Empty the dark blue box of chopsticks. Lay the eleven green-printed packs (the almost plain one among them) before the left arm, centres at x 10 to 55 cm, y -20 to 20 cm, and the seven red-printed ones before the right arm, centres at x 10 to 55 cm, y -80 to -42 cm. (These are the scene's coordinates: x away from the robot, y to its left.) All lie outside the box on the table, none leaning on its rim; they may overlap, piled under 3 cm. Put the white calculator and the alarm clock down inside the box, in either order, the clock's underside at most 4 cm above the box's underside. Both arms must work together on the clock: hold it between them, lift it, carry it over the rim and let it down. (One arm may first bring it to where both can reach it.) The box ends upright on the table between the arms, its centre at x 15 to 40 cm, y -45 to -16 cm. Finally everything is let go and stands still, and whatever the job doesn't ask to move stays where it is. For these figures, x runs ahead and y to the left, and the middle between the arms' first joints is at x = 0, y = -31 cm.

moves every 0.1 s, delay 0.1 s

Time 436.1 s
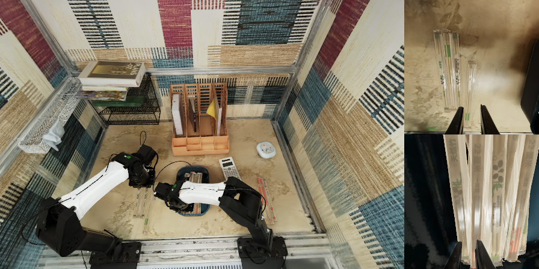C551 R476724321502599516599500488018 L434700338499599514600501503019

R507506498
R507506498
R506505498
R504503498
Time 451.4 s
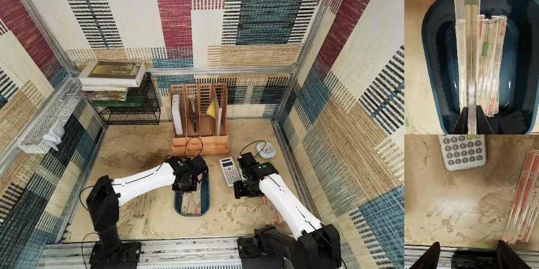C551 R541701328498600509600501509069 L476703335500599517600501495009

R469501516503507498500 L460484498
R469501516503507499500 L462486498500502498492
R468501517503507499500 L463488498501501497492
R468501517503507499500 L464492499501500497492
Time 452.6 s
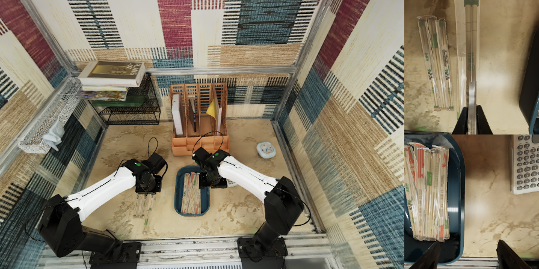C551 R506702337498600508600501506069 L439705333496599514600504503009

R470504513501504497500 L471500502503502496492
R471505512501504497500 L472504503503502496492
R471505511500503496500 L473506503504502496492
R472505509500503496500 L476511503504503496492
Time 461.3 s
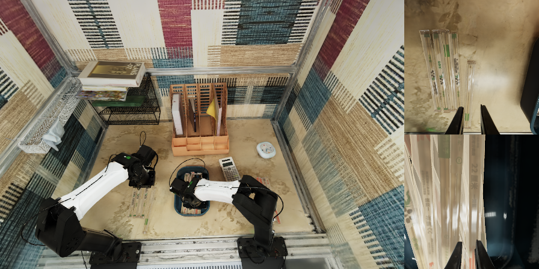C551 R490726325502599517600500491017 L434701338500599514600500503019

R506505498
R506505497
R505505498
R503502498
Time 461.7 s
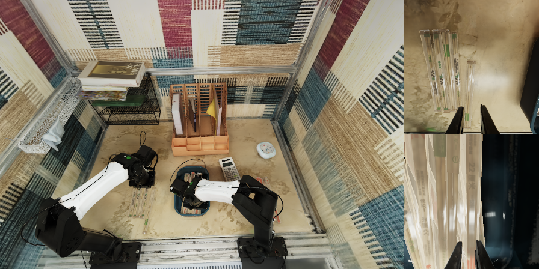C551 R490726324503599516600499491017 L434701338500599514600500503019

hold
hold
hold
R500500500500500500482
R500500500500500500482
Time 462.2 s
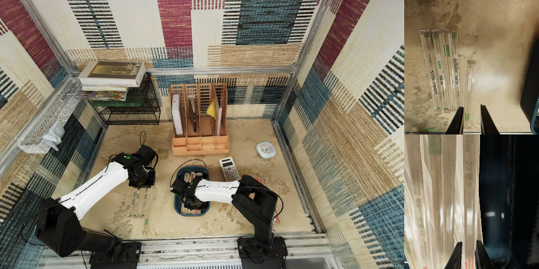C551 R491727324503599517600499490008 L434701338500599514600500503019

R501500499499500500492
R501500499499500499492
R501500499499500499492
R501485499
R500470500
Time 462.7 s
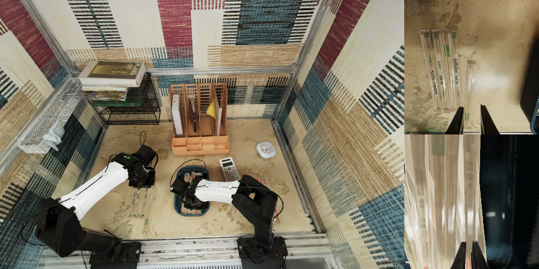C551 R491727324503599516600499490008 L434701338500599514600500503019

R500456500
R497457501
R500451501501500503492 L508500500500500500540
R504450499 L515500501499500500540
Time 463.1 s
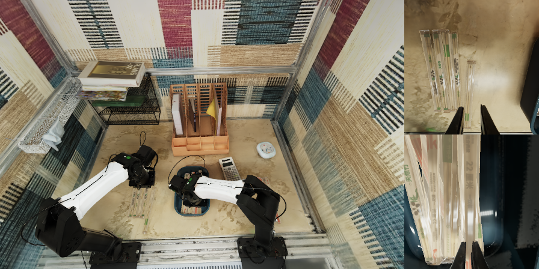C551 R491719325504599516600497490008 L435701338500599514600500502027

R506445499 L520500502499500500533
R504456499 L513500501500498500513
R515466497 L516501501500498500507
R527474495 L521501501
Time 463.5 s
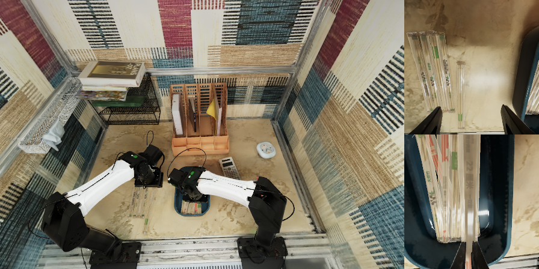C551 R492706325503599516599498490008 L441701338501599513600499500069

R535478494 L529501503
R539480493 L531501503499497501500
R539484493 L530501504500496501500
R538488493 L528501504500496502500
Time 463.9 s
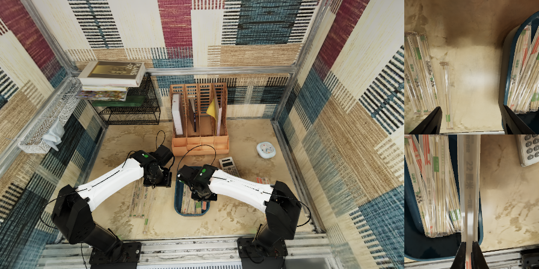C551 R503701325504599516599498488008 L453701340502599512600498498069

R537492494500496501492 L527502503499496502500
R536495494500496501492 L527502502499496502500
R535497494500495501492 L527502502499496502500
R535498495500495502492 L526502501499497502500
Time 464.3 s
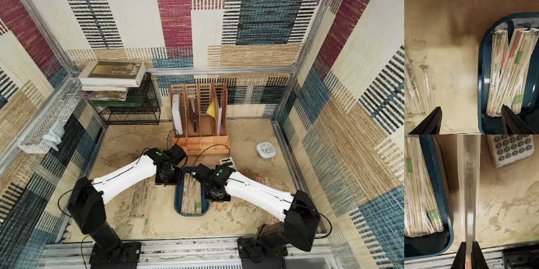C551 R515701324504599516599497489008 L463701341502599512600498499069

R534499495500494502492 L526502502499497502500
R534500495500494502492 L526503502499497503500
R532500495501494502492 L526503502499497503500
R532501495500494502492 L526504501499497503500
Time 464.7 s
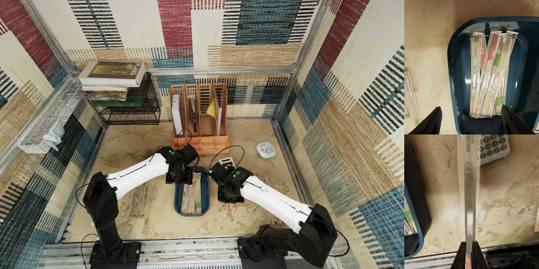C551 R528702323504599515599497490008 L474702342503599511600497499069

R532501495500493502492 L525503500499497503500
R532501495500493502492 L524504501499497504500
R532502495501492502492 L513503500499498504500
R532502495501492502492 L502504499499498504500
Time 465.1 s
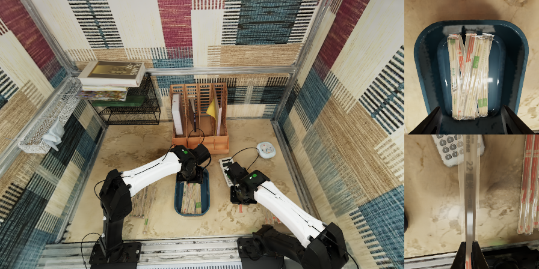C551 R542704322504599515599497490008 L487702343504599511600496498069

R531502495501491502492 L492503498498497504500
R530502496501491502492 L491502499499497504500
R529502496501490502492 L492502500499498503500
R529502496501489502492 L493502501500498503500
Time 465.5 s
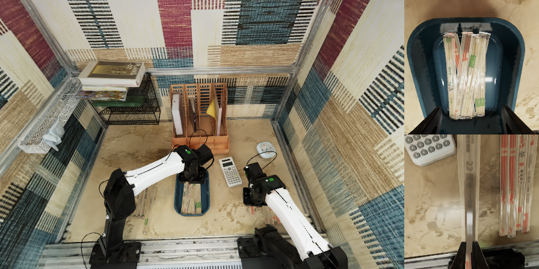C551 R555706320504599514599498490008 L486702342502600510600498499069

R529502497501489502492 L495502501
R529502498502488502492 L496502501
R528502499502488502492 L497502501
R528502501503487502492 L499502500
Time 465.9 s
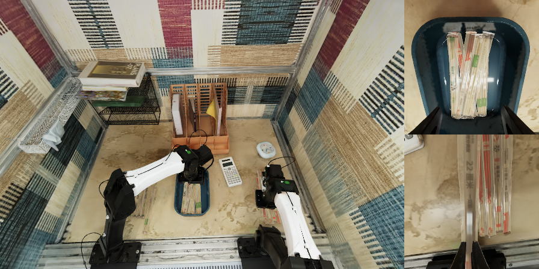C551 R567708318503599512600498491008 L485702342500599510600500500069

R528502504504487502492
R529503506505487502492
R529505507505488502492
R530506508506488501492
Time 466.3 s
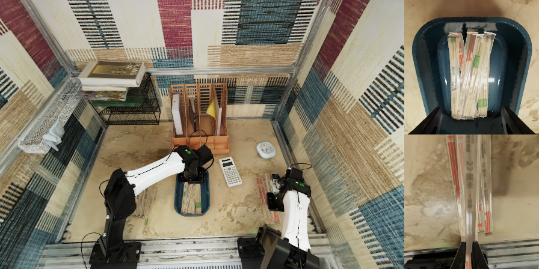C551 R578710316501599510600500494008 L485703342500599510600500501069

R528512509506488501492
R526517510507489500492
R518522511507490500492
R512522511507492499492
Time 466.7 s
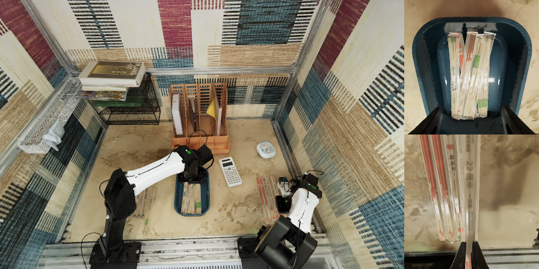C551 R586715315498599510600502498008 L485703342500599510600500501069

R509518513507494499492
R507510513507496498492
R505508513507497499492
R503507512506498499492
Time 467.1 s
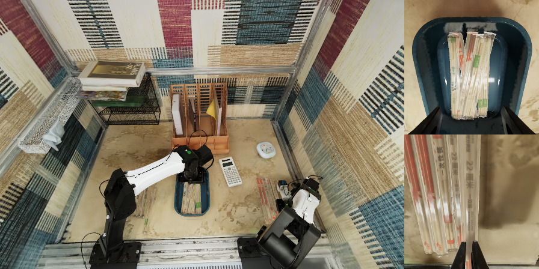C551 R588722315498599511600501503009 L485703342500599510600500501069

R501508510505498500492
R501507509505499500492
R501507509505499500492
R501506509505499500492
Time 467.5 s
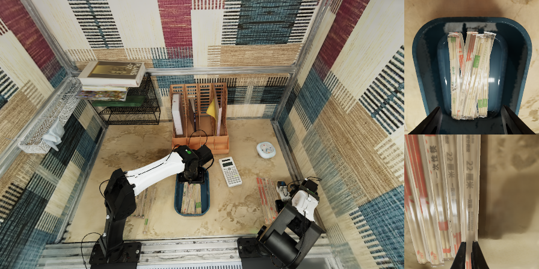C551 R589725315499599512600501503008 L485703342500599510600500501069

R500507509505499500492
R500504509505499500492
R500502508504499501492
R499500507503499501492
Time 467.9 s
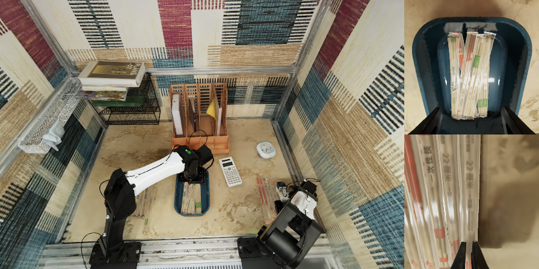C551 R589727316499599513600500504008 L485703342500599510600500501069

R499499505503499501492
R498499504
R498499504
R498499504
R499499504
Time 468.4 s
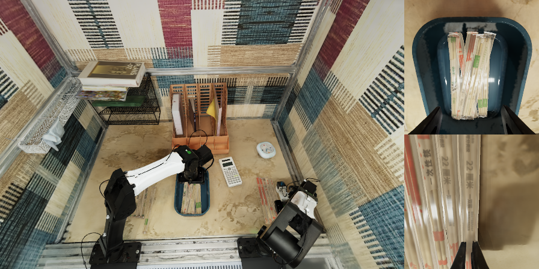C551 R589728317499599514600501504008 L485703342500599510600500501069

R499498504
R500499503
R500499502
hold
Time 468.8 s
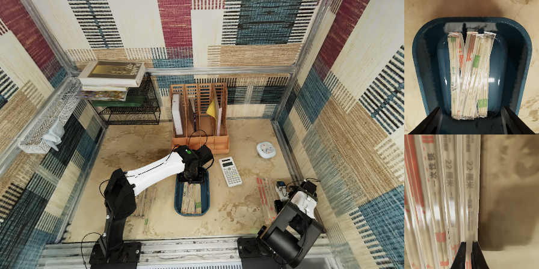C551 R589728317498599515600501504008 L485703342500599510600500501069

hold
hold
hold
R501499500500500500514 L490504498501502500460
R501499500500500500510 L481508496503503500460
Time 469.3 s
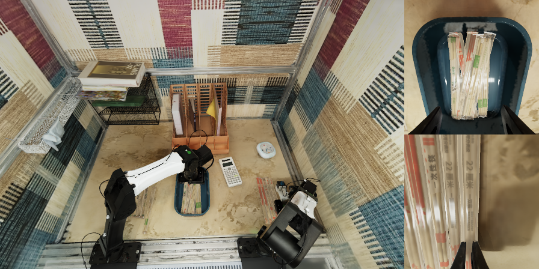C551 R589728317498599516600501504010 L484704342499600510600501501052

R500499500500500500508 L475510495506505499467
L477501501510506496487
R500484500 L489496508511505493493
R500469500 L498498511510504493500
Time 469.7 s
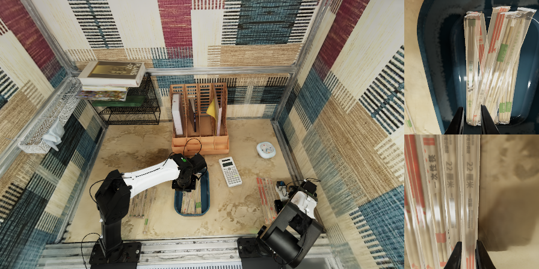C551 R589727317498599516600501505018 L475711337495600508600506497019

R501456501 L502503511508503494500
R500465500 L502501509506502495500
R494468496497500502500 L503501509506501495500
R489467494496500504500 L504502509506501495500
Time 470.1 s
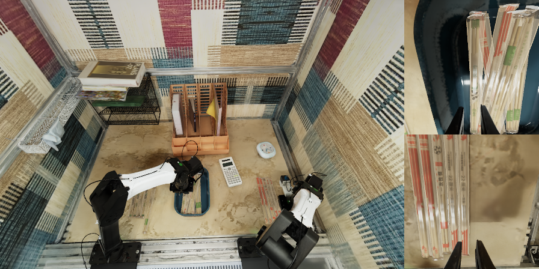C551 R590715319501598519600498505018 L474716338497599512600503495019

R489457496497500503500 L504506508505501496500
R492467498 L503502507505501496500
R481475500497501503500 L504507508505501496500
R472482502495502504500 L503514507504501497500
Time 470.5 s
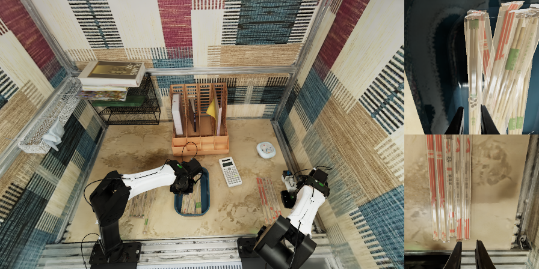C551 R589705320501598519600498506018 L474719338499599513600502495019

R477485503496503503500 L503511507504501498500
R481488505497505500500 L504505507503500498500
R483493504497506499500 L504501508503500498500
R482495505497505499500 L502500506
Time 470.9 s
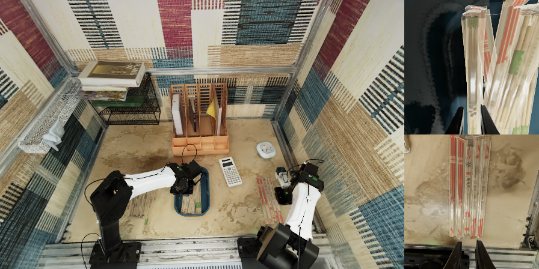C551 R581702322497598517600502508018 L474723338500599515600501495019

R491495503498506499500 L501500505
R495496502498506498500 L500500504
R495496503498505498500 L499500503
R494496504499504498500 L499500502
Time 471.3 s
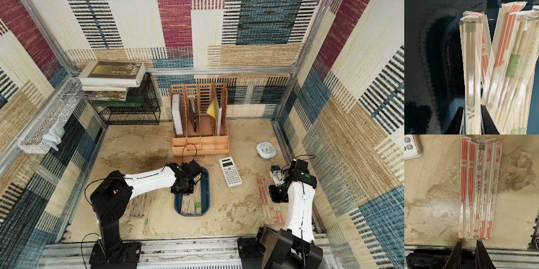C551 R576702323496599515600503507018 L474723339501599516600500495019

R495496504499504498500
R496496504499504497500
R496496504499504497500
R497495505500504497500
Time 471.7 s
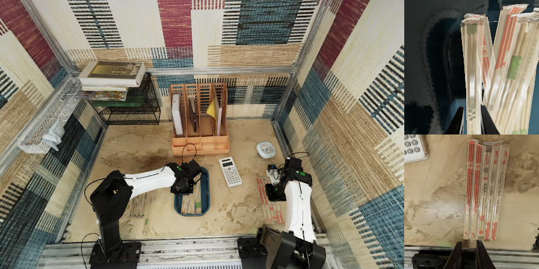C551 R573702325496599515600503507018 L474723340501599516600500495019

R500495504500504497500
R502495503500503497500
R504495503500503497500
R504495503500503497500
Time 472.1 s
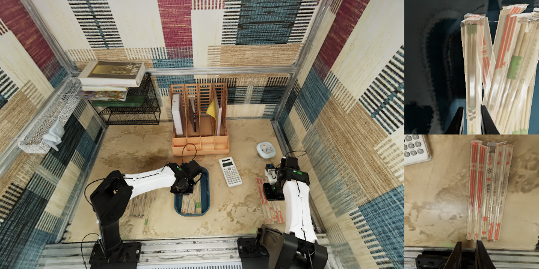C551 R571702325496599514600503506018 L474723340501599516600500495019

R504495503500502497500
R504495503500502497500
R504497502
R503499500
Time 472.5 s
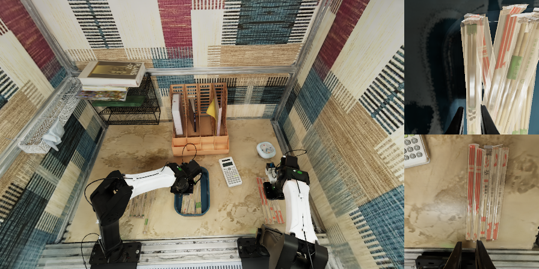C551 R572700326499599515600501504018 L474723340501599516600500495019

hold
hold
hold
hold
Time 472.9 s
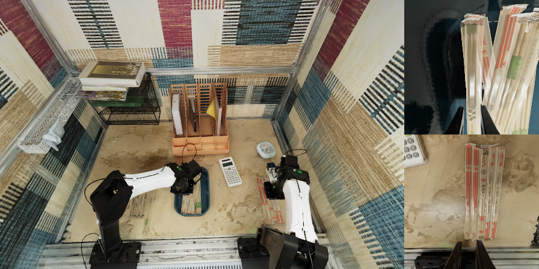C551 R572701326500599514600500503018 L474723340501599516600500495019

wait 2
L500502501
L500505501
L500506501
L500509501
L499511501
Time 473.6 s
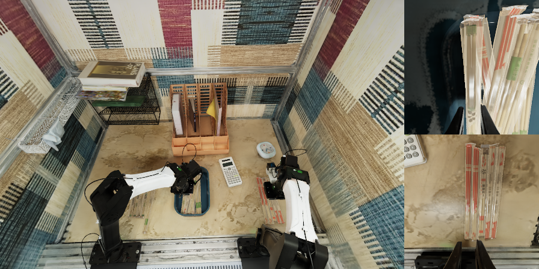C551 R572701326500599514600500503018 L474723340501599517600500495019

L499510501
L499508500
L500505500
L500504500
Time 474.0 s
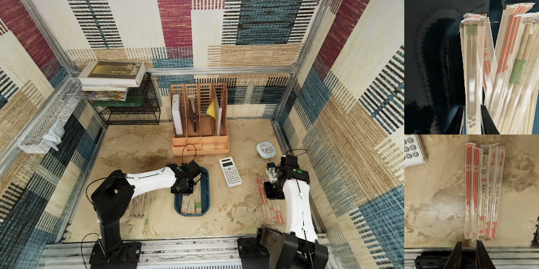C551 R572701326500599514600500503018 L474725340501599517600500495019

L499504500
L499504499
L499504499
L499503499
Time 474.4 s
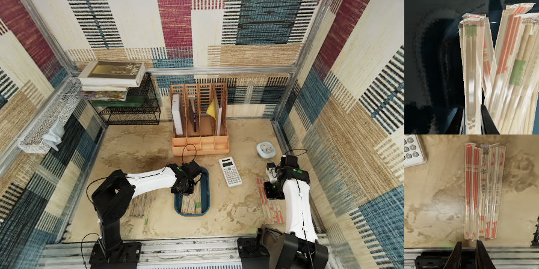C551 R572701326500599514600500503018 L474725340501599517600500495019

hold
hold
hold
hold
R488500502500500501540 L500500500500500500481
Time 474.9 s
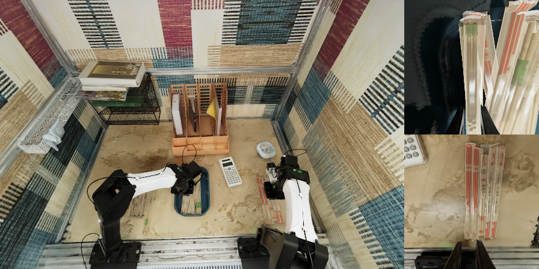C551 R572701326500599514600500503018 L474726340501599516600500494019

R476501505500500501540 L500500500500500500481
R471501506500500500532 L500485500500500500492
R474501505500503500512 L500470500500500500492
R481501504500506499506 L501455501500500500492
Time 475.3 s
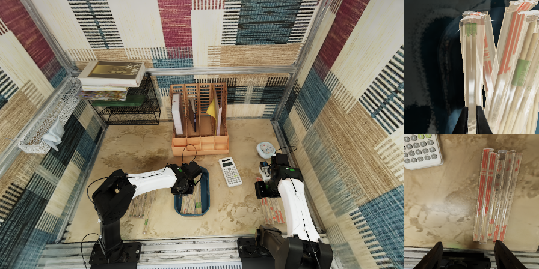C551 R564701327497599514600502509066 L474726340500599516600501494009

R489501503500506498500 L503456503
R488501504500506498500 L500449502
R486501506500505498500 L495446499
R482501507501504498500 L492440498
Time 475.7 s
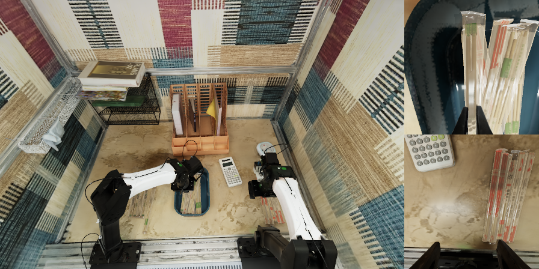C551 R557701327497599512600502507069 L474716341499599515600502494009

R477500509501505498500 L483446498
R473500511502505498500 L473455497
R470499513502505498500 L463468495
R470500513502506498500 L460476494
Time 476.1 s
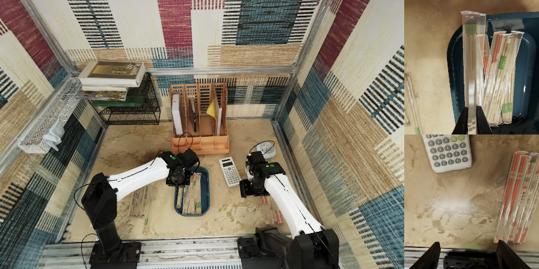C551 R549701328497599510600502509069 L470704342500599517600501495009

R470500514503507498500 L460483492
R470500514503507498500 L462486492
R469500514503507499500 L464488493500502498492
R469500514503506499500 L465491494501501497492
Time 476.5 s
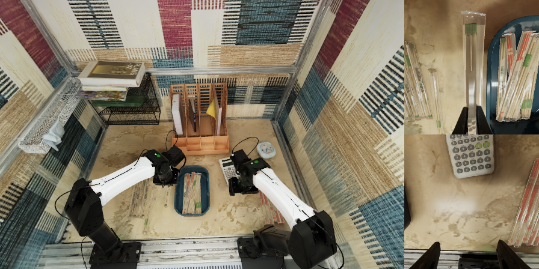C551 R538702331498600509600501508069 L456702341498599516600503497009

R468500514503506499500 L467493495501500497492
R468500514503506499500 L468495497502500496492
R467500514503505499500 L470496498502500496492
R468500514503505499500 L470497499503501496492
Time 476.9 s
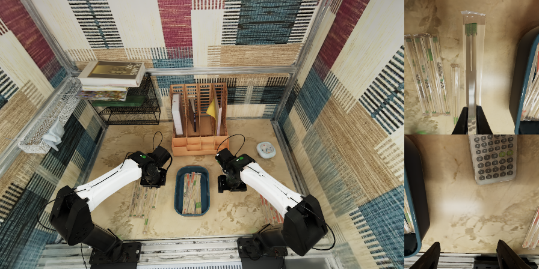C551 R527702333499600508600501507069 L443703339496599514600504500009

R467501513503505498500 L471497500503501496492
R468501513503505498500 L472497500504501496492
R467502512503504498500 L472498501504501496492
R468502512503504499500 L472500501504501496492
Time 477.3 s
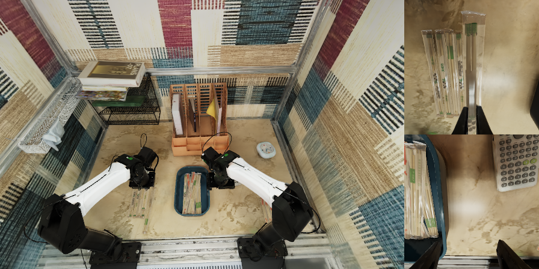C551 R515702336499600508600501505069 L431705338496599513600504503009

R468502512503504499500 L473504501504501496492
R468502512503504498500 L475507502504501496492
R468502511502503498500 L478510503504502496492
R468502510502503498500 L480512505505503496492
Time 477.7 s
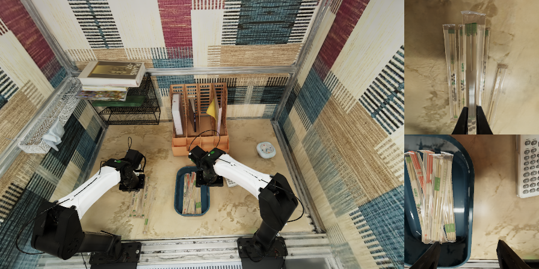C551 R501702340498600508600502504069 L418710337496599511600503507009

R470503508501503497500 L482515506506504496492
R471503508501503497500 L484518506506504497492
R473504507500503496500 L488517508507504497492
R478504505500503496500 L492515511507504497492
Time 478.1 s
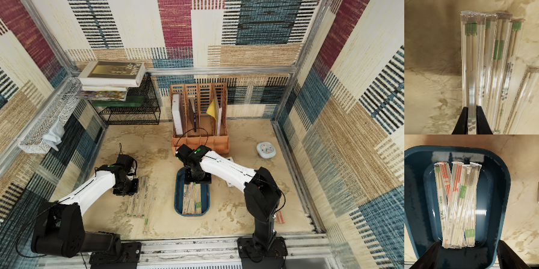C551 R490702342497600509600503504069 L411718335496599510600503507009

R484504504500502496500 L494513512506504497492
R493504501501502496500 L498507511506503497492
R500503500501502496500 L500506509505503497492
R503503499501502496500 L500505508505502497492
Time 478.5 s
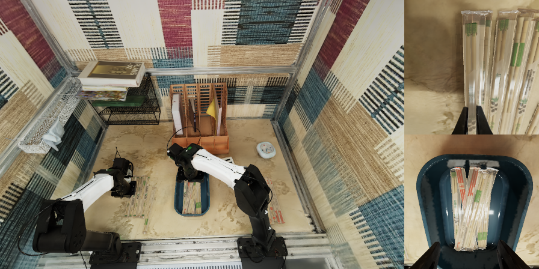C551 R484703344497600508600503502069 L407723336497599513600503505009

R504503500501501496500 L499505507504502498492
R503504501501501496500 L499506506503501498492
R503504501501501496500 L500505506503501498492
R503504501501501496500 L500505506503501498492
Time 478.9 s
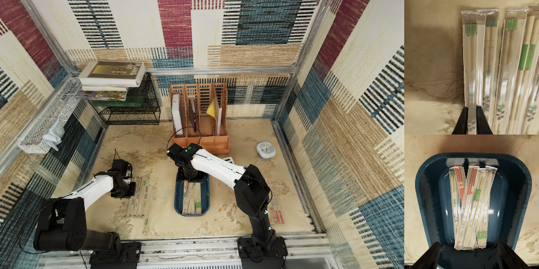C551 R484702343498600508600502502069 L406726336497599514600503504009

R503503500501500497500 L500504506503501498492
R502502500 L501502506503501497492
L502500506503501497492
L503498505503501497492
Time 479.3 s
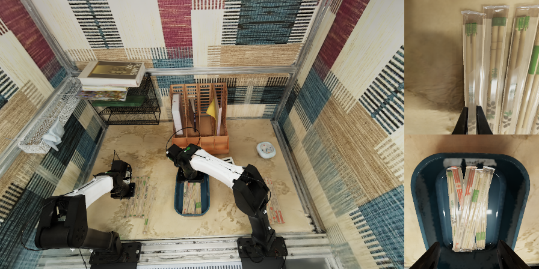C551 R485703344500600509600499502069 L404728337497599514600502504009

L504498504502501498492
L504498504502501498492
L504498504502501498492
L504498503
